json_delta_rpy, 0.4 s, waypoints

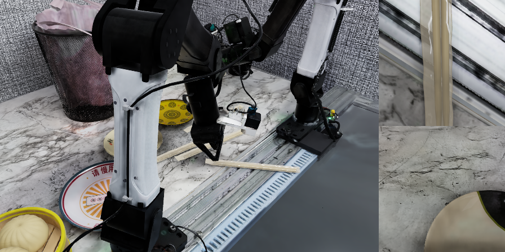R 378 -296 83, 89 0 -46, 3 -100 6, 94. L 80 -2 42, -21 -13 -97, -56 83 1, 39. Camera -282 464 516, 57 -60 -57, -72 -69 0

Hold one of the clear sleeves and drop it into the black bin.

{"right": {"position": {"x": 0.0, "y": 0.0, "z": 0.1}}, "left": {"position": {"x": -1.3, "y": 2.0, "z": -37.5}, "rotation": {"roll": 0.1, "pitch": 0.1, "yaw": 0.8}}}
